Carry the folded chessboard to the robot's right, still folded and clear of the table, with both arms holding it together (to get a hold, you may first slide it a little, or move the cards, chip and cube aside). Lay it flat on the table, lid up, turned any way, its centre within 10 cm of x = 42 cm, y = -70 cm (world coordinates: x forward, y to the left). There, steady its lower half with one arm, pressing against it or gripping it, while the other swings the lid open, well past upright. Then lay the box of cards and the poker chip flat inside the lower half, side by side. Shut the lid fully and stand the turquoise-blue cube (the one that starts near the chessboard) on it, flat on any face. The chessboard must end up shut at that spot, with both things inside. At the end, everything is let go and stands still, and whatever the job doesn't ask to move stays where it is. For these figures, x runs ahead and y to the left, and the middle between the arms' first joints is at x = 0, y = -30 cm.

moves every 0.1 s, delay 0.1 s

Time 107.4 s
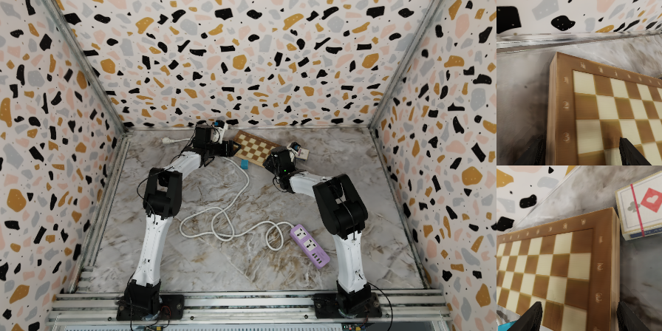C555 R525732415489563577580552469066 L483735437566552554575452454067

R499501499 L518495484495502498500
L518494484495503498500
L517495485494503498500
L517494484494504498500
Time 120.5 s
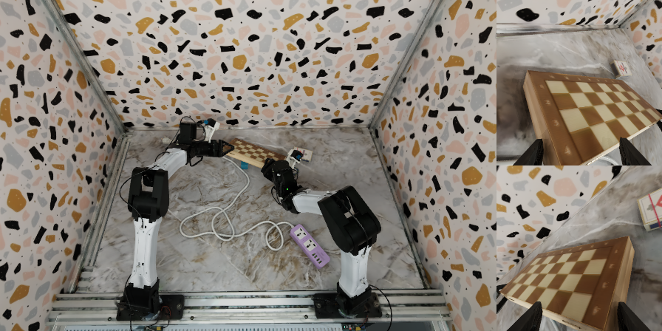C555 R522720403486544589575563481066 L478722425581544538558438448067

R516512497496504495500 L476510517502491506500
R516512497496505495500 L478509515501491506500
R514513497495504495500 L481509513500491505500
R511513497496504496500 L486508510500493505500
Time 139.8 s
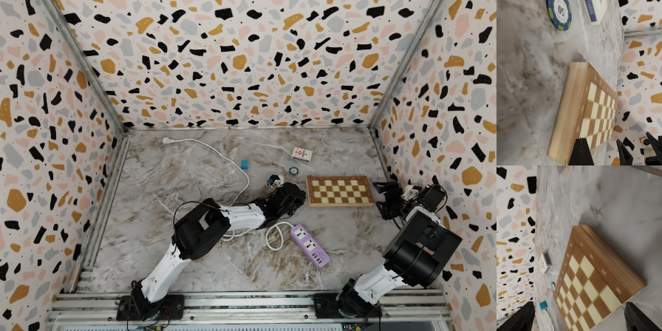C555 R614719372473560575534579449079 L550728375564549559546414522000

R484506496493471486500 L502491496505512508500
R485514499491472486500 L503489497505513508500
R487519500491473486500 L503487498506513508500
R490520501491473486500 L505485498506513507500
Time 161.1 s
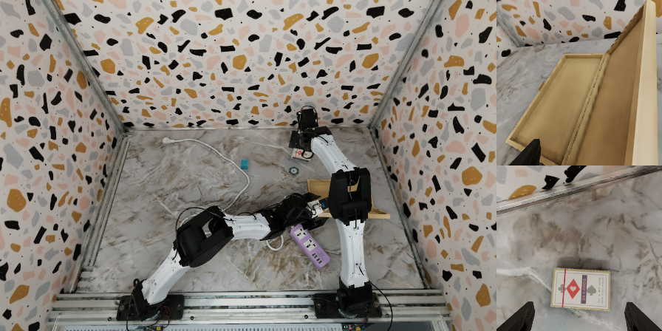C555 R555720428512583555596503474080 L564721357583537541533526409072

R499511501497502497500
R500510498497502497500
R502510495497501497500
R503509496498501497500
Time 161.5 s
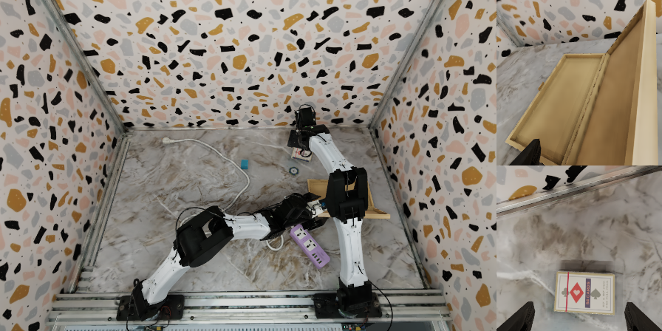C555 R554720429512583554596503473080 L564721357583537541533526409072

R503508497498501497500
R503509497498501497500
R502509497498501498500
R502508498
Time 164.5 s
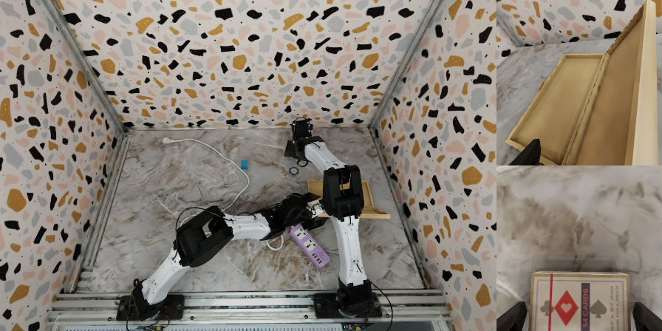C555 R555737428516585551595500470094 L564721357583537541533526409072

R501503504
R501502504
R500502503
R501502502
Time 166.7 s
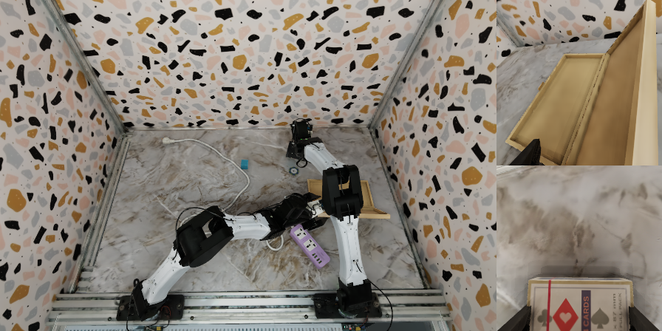C555 R556737428517585550595499470077 L564721357583537541533526409072

R523442478502496500500
R529450468502494501500
R535456469504493501500
R533465474506491502500
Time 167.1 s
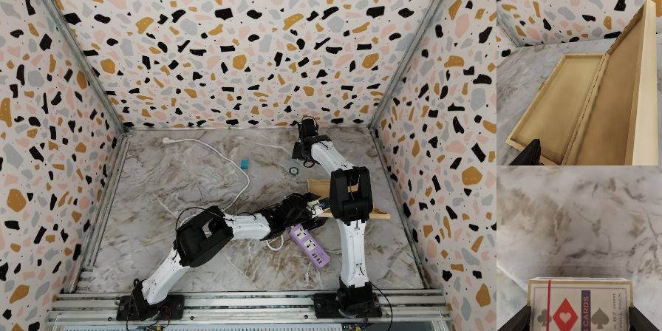C555 R564729418517587547596497471077 L564721357583537541533526409072

R520474485507491502500
R515477486507490502500
R514475485508489502500
R519474478508489502500
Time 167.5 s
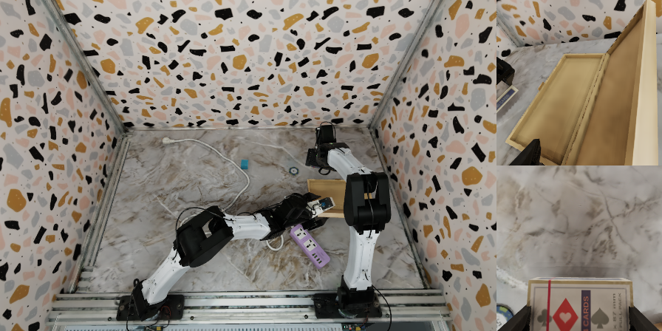C555 R572730409514588546597497477077 L564721357583537541533526409072

R515471487509491502500
R514472487510491501500
R511476483510490501500
R513481473508489501500
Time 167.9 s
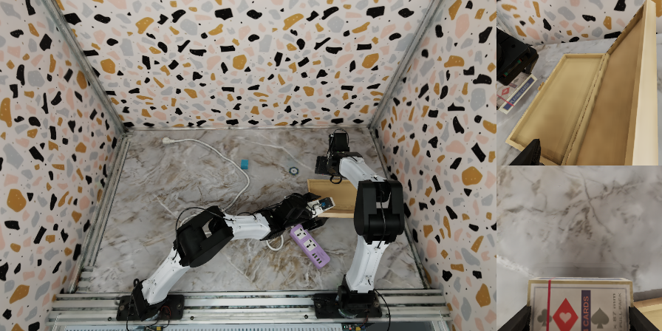C555 R579729400511587547598497482077 L564721357583537541533526409072

R513482470508489501500
R513482472509489501500
R509483474509488501500
R503482487509490501500
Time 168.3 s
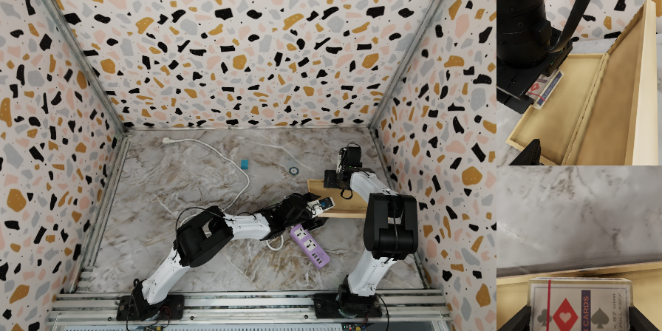C555 R585730386508588547599498488077 L564721357583537541533526409072

R500490496509491501500
R498497502509492501500
R499502500508493502500
R500497502508495502500
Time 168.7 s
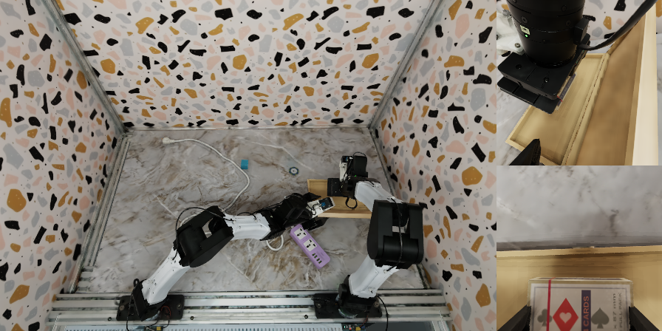C555 R586734381505588548600498493077 L564721357583537541533526409072

R499495507508496501500
R497494510508496501500
R497496510508496501500
R496496508506496501500
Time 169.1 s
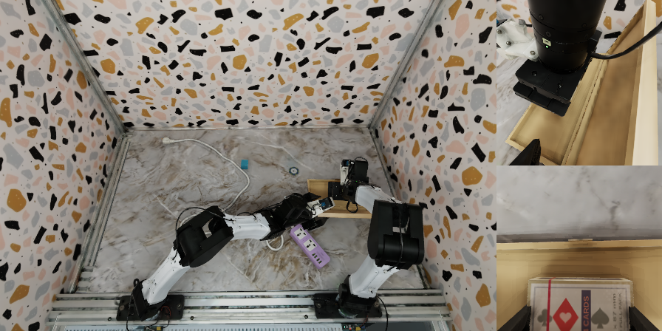C555 R587735382505586551600498494077 L564721357583537541533526409072

R496499507505496502500
R496500507504497502500
R496503506504497502500
R497504505504497502500
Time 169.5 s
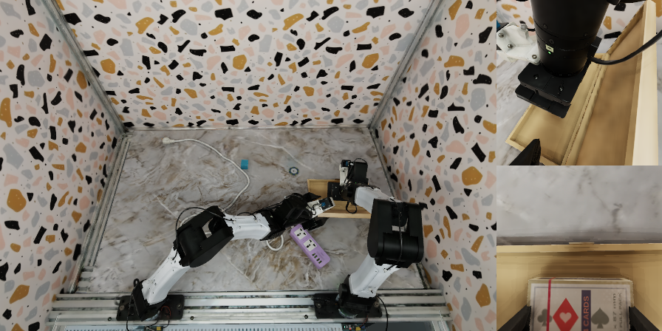C555 R587737382504586551600498494077 L564721357583537541533526409072

R497501505504497502500
R497500503503497502500
R497500502502497501500
R496500501501497501500
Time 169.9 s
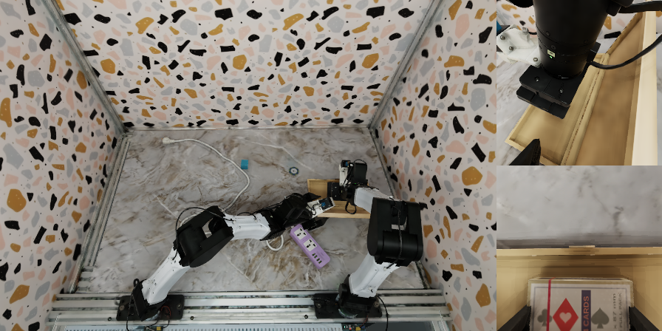C555 R587737383504584553600499494077 L564721357583537541533526409072

R497500500501497502500
R497500500501497502500
R497500500501498502500
R497499500
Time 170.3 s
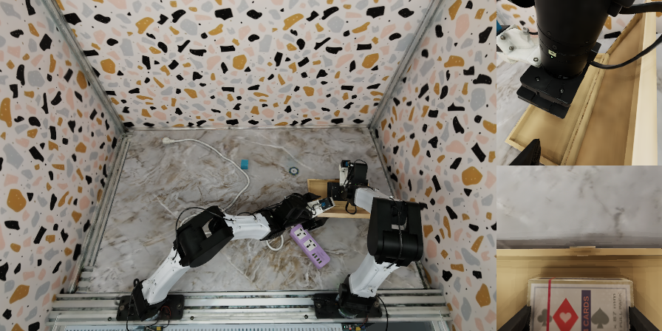C555 R586737383503584554600499495077 L564721357583538541533526409072

R497499500
R498499500
hold
hold
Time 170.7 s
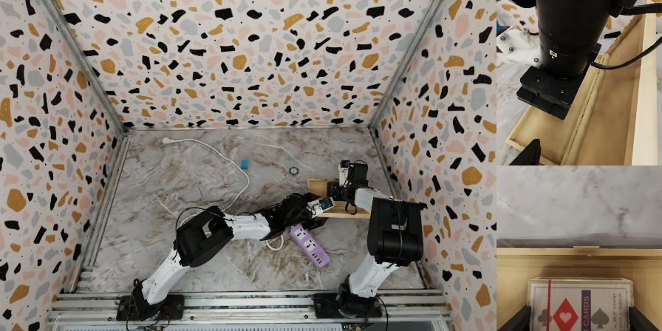C555 R586737383502584554600500497077 L564721357583538541533526409072

hold
R500499500500500500518
R500499500500500500518
R500500499500500500512
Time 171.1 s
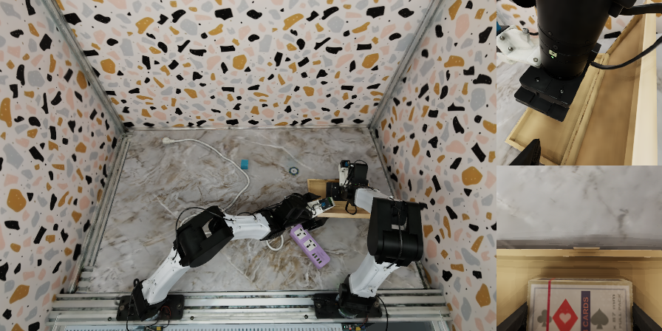C555 R586737383501584554600500497093 L564721357583538541533526409072

hold
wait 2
R500480503
R500461507
R491447515498495499500
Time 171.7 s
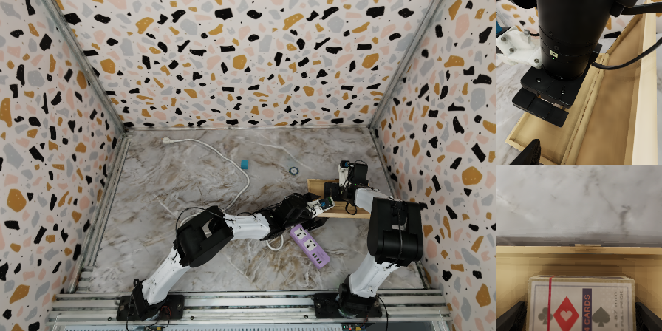C555 R586736382501586552600501497094 L564721357583538541533526409072

R482438523498489498500
R470454520494483497500
R460475512488479498500
R457496507483477497500
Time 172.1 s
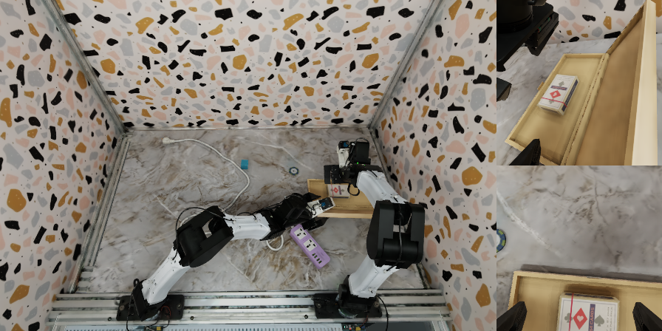C555 R579716394496584554599498510094 L564721357583538541533526409072

R458507506481476497500
R471508500485483497500
R472505502487483497500
R469504506488482497500
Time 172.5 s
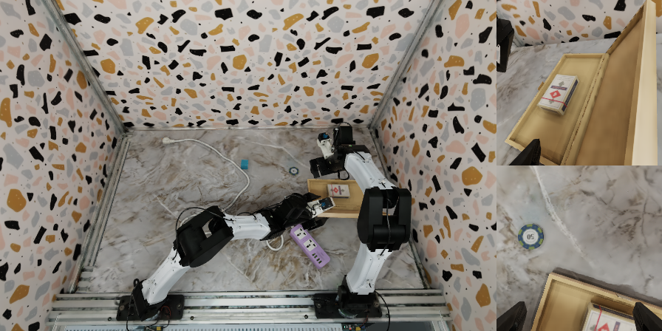C555 R568718397489591540595498530094 L564721357583538541533526409072

R473503510491485497500
R468509510490484497500
R470512507489484496500
R471512511490484496500
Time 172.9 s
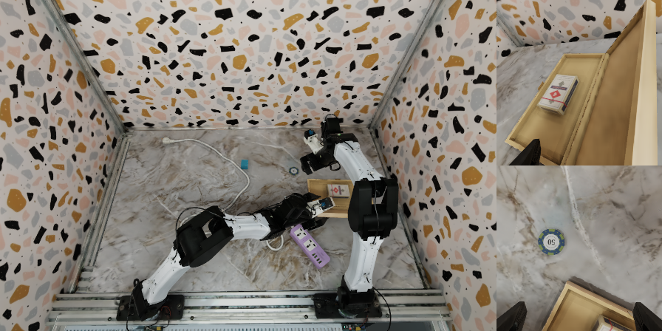C555 R558719403487594531589498545094 L564721357583538541533526409072

R480510504492489497500
R484509500492491497500
R487508500493492498500
R486507504495492498500
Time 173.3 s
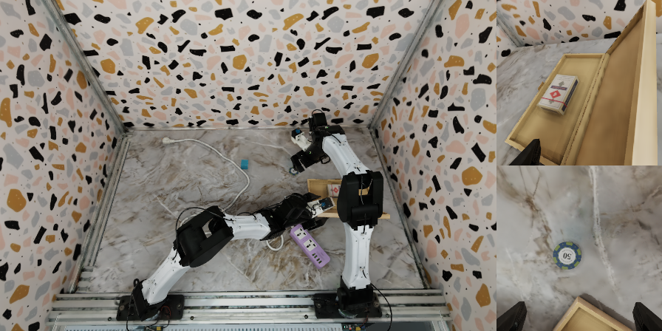C555 R552721406486596525584498555094 L564721357583538541533526409072

R486509502494492498500
R487509500494493498500
R489507500495494498500
R491506499495495498500
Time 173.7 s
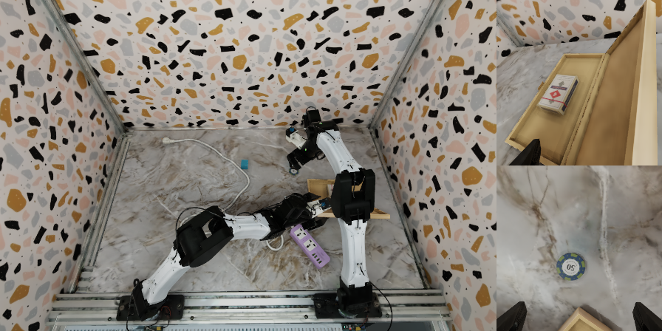C555 R548722409486597521580498560094 L564721357583538541533526409072

R491506499495495498500
R491507500496495498500
R493507498496496498500
R496507496496498498500
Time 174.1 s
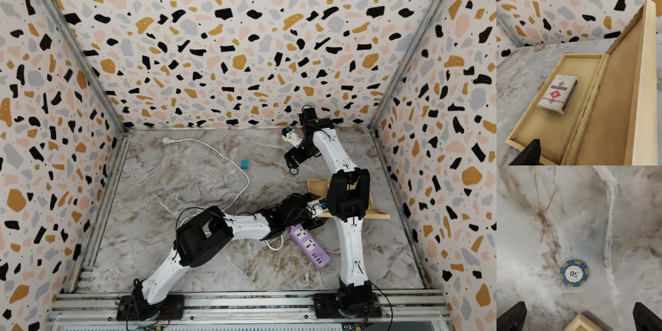C555 R546723410486597519577499563094 L564721357583538541533526409072

R498505497497499499500
R499504497497499499500
R499504498
R499504498
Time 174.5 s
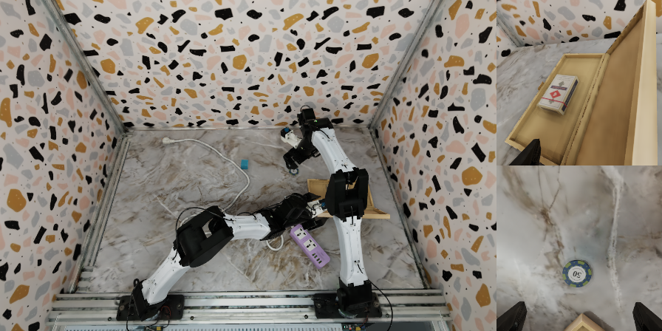C555 R546723410486597518577499564094 L564721357583538541533526409072

R499505498
R499503498
hold
hold
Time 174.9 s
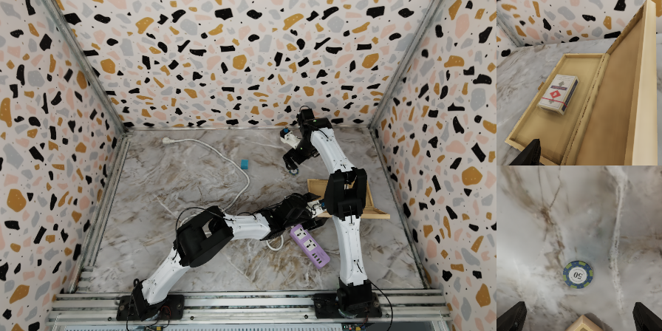C555 R545724409486598516577500564094 L564721357583538541533526409072

hold
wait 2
R499506501501508500495
R498511501500515500495
R498521500500516500490
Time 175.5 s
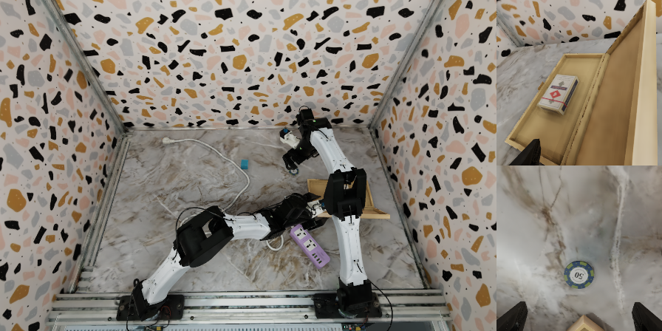C555 R545727409487598515579501561090 L564721357583538541533526409072

R498520502502514500490
R499518505503511500490
R500511507505508501490
R500502509506506501490
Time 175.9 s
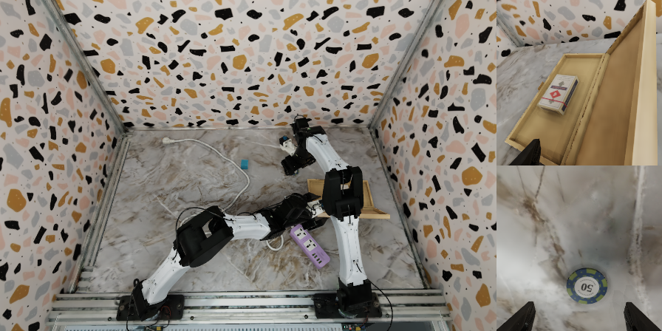C555 R544735408490598514584501554075 L564721357583538541533526409072

R500503506504505501491
R500500506504504501495
R500501505504503500500
R501504503503502500500
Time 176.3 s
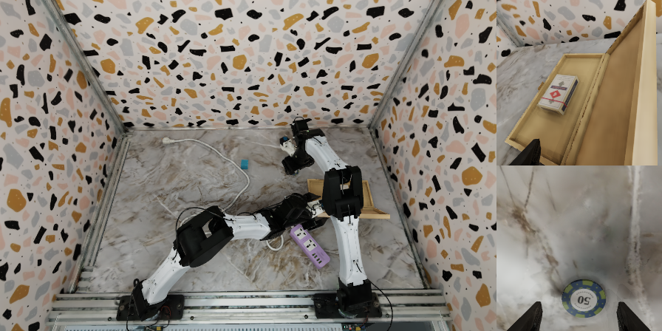C555 R544738409490598516585501552066 L564721357583538541533526409072

R501505502502502500500
R501505502502502500500
R501504502502502500500
R501504501
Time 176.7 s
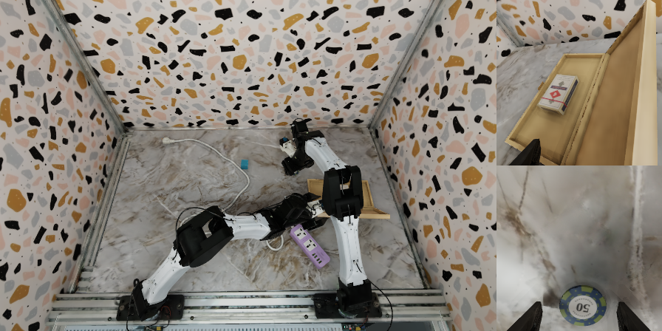C555 R544739409490598517585500552066 L564721357583538541533526409072

R501502500
hold
hold
hold
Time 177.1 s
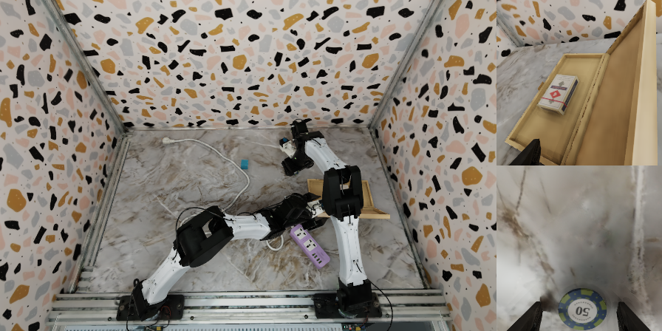C555 R544740409490598517586500552066 L564721357583538541533526409072

hold
hold
hold
hold
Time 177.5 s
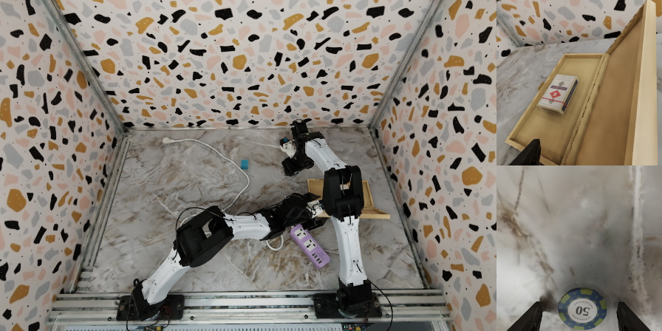C555 R544740409490598518586500551066 L564721357583538541533526409072

hold
hold
R500500500500500500495
R500500500500500500495
R501500501500500500492
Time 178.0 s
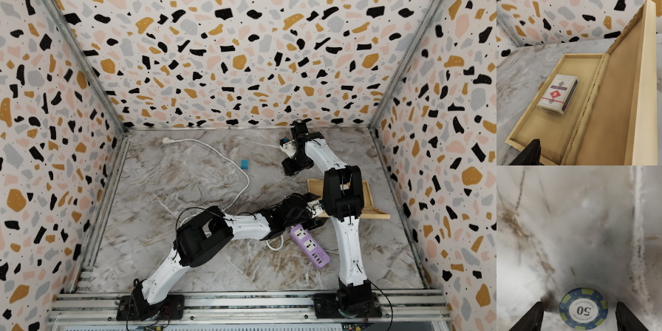C555 R544740409489598518586500551062 L564721357583538541533526409072

R501500501500500500492
R502500500500500500492
R502500500500500500492
R501500500500500500492
